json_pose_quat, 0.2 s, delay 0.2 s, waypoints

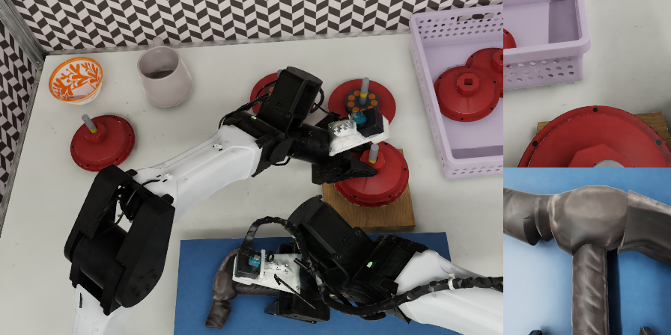R 186 44 89, 0 64 -77, 100 -2 -1, 54. L 399 -103 105, 3 -84 -53, -100 -1 -3, 38. Camera -3 -6 847, 46 11 -88, 6 -99 -10
{"right": {"position": [0.186, 0.044, 0.089], "rotation": [0.239, -0.673, -0.658, -0.238], "gripper": 0.054}, "left": {"position": [0.399, -0.103, 0.105], "rotation": [0.329, 0.619, -0.620, 0.353], "gripper": 0.038}}

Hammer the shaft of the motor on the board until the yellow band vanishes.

{"right": {"position": [0.188, 0.046, 0.088], "rotation": [0.243, -0.674, -0.654, -0.243]}, "left": {"position": [0.392, -0.098, 0.079], "rotation": [0.335, 0.633, -0.616, 0.327], "gripper": 0.000}}
